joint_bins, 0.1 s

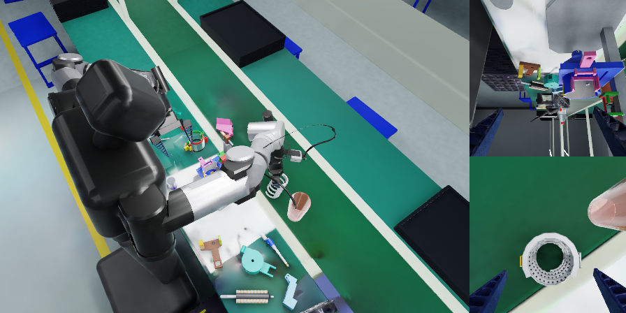R joints -91 -21 96 -44 -86 67 -7, 509 -131 118, 21 -24 -95, -57 -82 8, 96. L joints 5 72 -7 -132 102 60 -29, 213 138 232, 0 -68 -73, 100 2 -2, 103. Camera 26 -536 1228, 29 45 -84, 83 -55 0

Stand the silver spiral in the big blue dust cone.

130 130 128 133 128 127 126 236 128 128 128 128 128 128 128 255
